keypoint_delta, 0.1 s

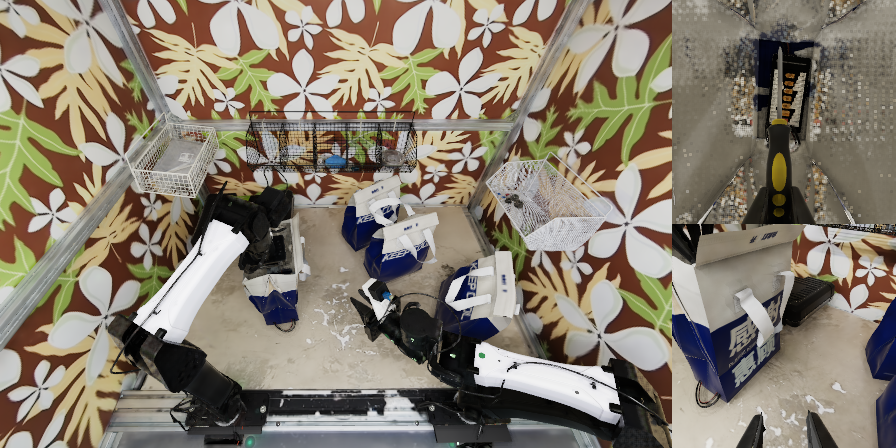R 53 611 296, -66 23 72, 74 -2 68, 27. L -177 581 377, -7 97 23, 98 2 21, 15. Camera 839, 0 75 66, 100 1 0

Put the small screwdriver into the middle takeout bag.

R500500500500500500500500500 L497532516514504471526508476
